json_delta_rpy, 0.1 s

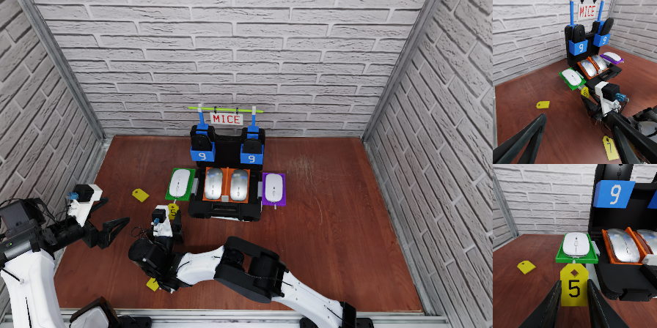R 309 178 104, 99 -4 -10, -4 -100 3, 35. L 239 292 244, 72 -57 -40, -62 -78 0, 91. Camera -119 -43 881, 63 -1 -77, 0 -100 2

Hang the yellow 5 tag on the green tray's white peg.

{"right": {"grip": 0.33}, "left": {"grip": 1.00}}
